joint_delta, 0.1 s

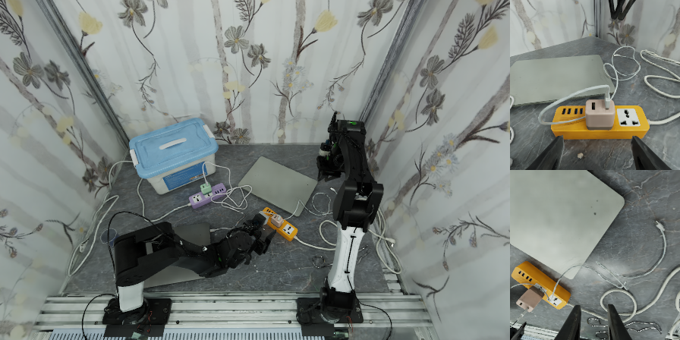R joints -8 128 131 -94 -9 -8, 420 -333 159, -2 17 -99, 1 -99 -17, 24. L joints -66 111 44 48 -26 -8, 252 -111 91, 72 -63 -29, -66 -75 -1, 62. Camera -127 -68 887, 63 0 -78, 0 -100 0

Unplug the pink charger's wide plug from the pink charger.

R544459421489499670499 L504563539526499504501
